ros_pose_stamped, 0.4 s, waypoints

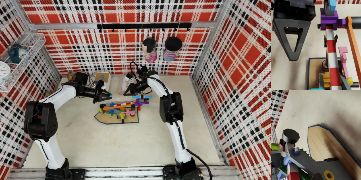R 442 -2 146, -13 84 -53, 49 -41 -77, 0. L 394 90 190, 5 -92 -39, -100 -4 -3, 19. Camera -133 -64 879, 64 0 -77, -1 -100 -1
right_pose: {position: {x: 0.4418, y: -0.0022, z: 0.1456}, orientation: {x: -0.837, y: -0.255, z: -0.066, w: 0.480}}
right_gripper: {position: 0.0000}
left_pose: {position: {x: 0.3941, y: 0.0902, z: 0.1899}, orientation: {x: 0.594, y: -0.584, z: 0.407, w: 0.375}}
left_gripper: {position: 0.0191}

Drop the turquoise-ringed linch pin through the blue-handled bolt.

right_pose: {position: {x: 0.4417, y: -0.0021, z: 0.1457}, orientation: {x: -0.836, y: -0.256, z: -0.066, w: 0.480}}
left_pose: {position: {x: 0.3924, y: 0.0918, z: 0.1751}, orientation: {x: 0.606, y: -0.579, z: 0.394, w: 0.377}}
left_gripper: {position: 0.0000}
